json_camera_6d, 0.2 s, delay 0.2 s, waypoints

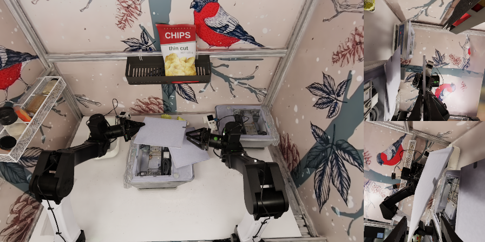R 32 67 837, -97 -16 21, 11 46 88, 40. L -182 20 892, 95 -22 23, -1 -75 -67, 4. Camera 900, -1 -67 -74
{"right": {"position": [0.032, 0.067, 0.837], "rotation": [0.236, -0.873, 0.427, 0.114, 0.461, 0.880], "gripper": 0.040}, "left": {"position": [-0.182, 0.020, 0.892], "rotation": [-0.318, -0.629, 0.709, -0.010, -0.746, -0.666], "gripper": 0.004}}

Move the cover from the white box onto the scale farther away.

{"right": {"position": [0.024, 0.063, 0.841], "rotation": [0.257, -0.745, 0.616, 0.050, 0.647, 0.761], "gripper": 0.040}, "left": {"position": [-0.183, 0.020, 0.892], "rotation": [-0.319, -0.627, 0.710, -0.005, -0.748, -0.663], "gripper": 0.000}}
